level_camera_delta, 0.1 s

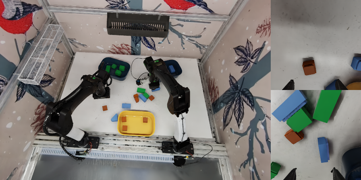R 145 862 505, 9 100 4, -11 -3 99, 47. L -190 861 415, 3 99 14, 100 -4 8, 53. Camera 978, 2 88 48, 100 -2 0

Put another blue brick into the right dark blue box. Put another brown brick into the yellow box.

R530529529496485494501 L492533458484484502501
